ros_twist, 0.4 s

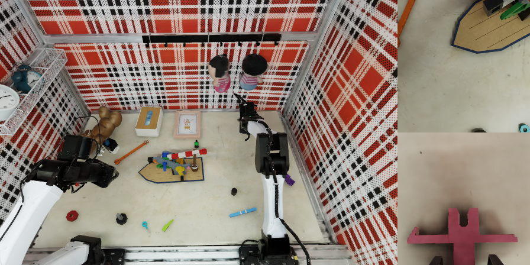R 596 -347 33, 54 -30 -78, -24 -95 20, 35. L 237 243 215, 44 -21 -87, -43 -90 0, 29. Camera -133 -64 879, 64 0 -77, -1 -100 -1

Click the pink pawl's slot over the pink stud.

right_twist: {linear: {x: 0.000, y: 0.001, z: -0.004}, angular: {x: 0.00, y: 0.00, z: 0.00}}
right_gripper: {position: 0.035}
left_twist: {linear: {x: -0.001, y: 0.000, z: -0.001}, angular: {x: 0.00, y: 0.00, z: 0.00}}
left_gripper: {position: 0.029}
